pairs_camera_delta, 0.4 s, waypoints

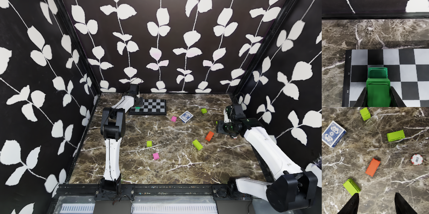R 348 126 825, 1 21 98, 98 18 -4, 52. L -174 -30 1080, 0 8 100, 100 1 0, 31. Camera 884, 2 -64 -77

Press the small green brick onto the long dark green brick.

R: position x=-3 y=+1 z=+0 rotation rx=+0.1 ry=+0.3 rz=-0.4 grip=+1 | L: position x=+0 y=+2 z=+0 rotation rx=-0.7 ry=-0.4 rz=+0.1 grip=-11
